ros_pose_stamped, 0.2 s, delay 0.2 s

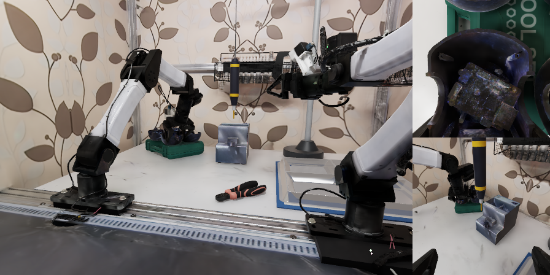R 274 -155 289, 69 71 -14, 72 -69 -2, 97. L 495 265 88, 25 34 -91, 79 -62 -1, 76. Camera -508 -114 287, 96 23 -18, 24 -97 0
right_pose: {position: {x: 0.2739, y: -0.1550, z: 0.2885}, orientation: {x: -0.697, y: -0.288, z: -0.601, w: 0.263}}
right_gripper: {position: 0.0970}
left_pose: {position: {x: 0.4948, y: 0.2653, z: 0.0880}, orientation: {x: -0.879, y: -0.426, z: -0.192, w: 0.099}}
left_gripper: {position: 0.0760}

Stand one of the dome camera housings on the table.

right_pose: {position: {x: 0.2737, y: -0.1549, z: 0.2885}, orientation: {x: -0.697, y: -0.288, z: -0.601, w: 0.263}}
left_pose: {position: {x: 0.4940, y: 0.2648, z: 0.1057}, orientation: {x: -0.880, y: -0.425, z: -0.187, w: 0.096}}
left_gripper: {position: 0.0622}
